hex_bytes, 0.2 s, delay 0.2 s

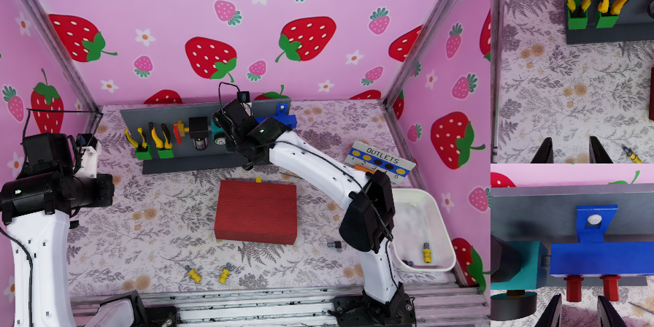R 0 663 533, -6 68 73, 100 1 8, 34. L -319 611 325, -3 87 49, 100 1 4, 30. Camera 874, 1 84 55, 100 -1 0

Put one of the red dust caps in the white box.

80180183E806809803A16800800800800800800ADC
